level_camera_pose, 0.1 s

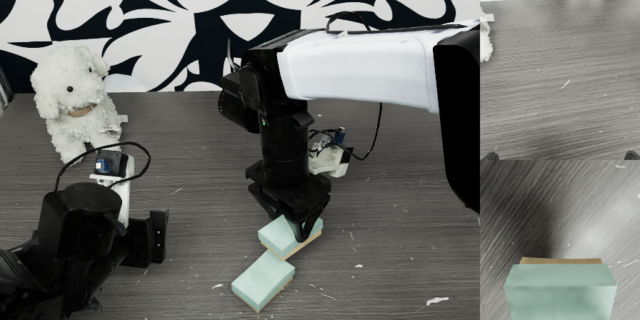R 52 490 419, 8 99 -7, 62 -10 -77, 50. L -167 478 435, 15 42 90, 99 1 -17, 76. Camera 570, -3 66 75, 100 4 0
R513622355508599493562490423050 L458620359515542590599501483076

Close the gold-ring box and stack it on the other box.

R501617342502600499571498430048
